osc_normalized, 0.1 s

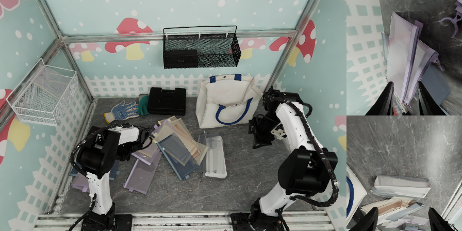R 286 -314 195, 1 16 -99, -100 4 -1, 69. L 290 341 57, 2 81 -59, 0 -59 -81, 29. Camera -150 27 886, 64 0 -77, -1 -100 -1

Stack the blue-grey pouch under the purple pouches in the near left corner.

[0.000, 0.000, 0.000, 0.000, 0.000, 0.000, -0.52, 0.004, -0.003, 0.000, -0.004, -0.005, -0.004, 0.35]
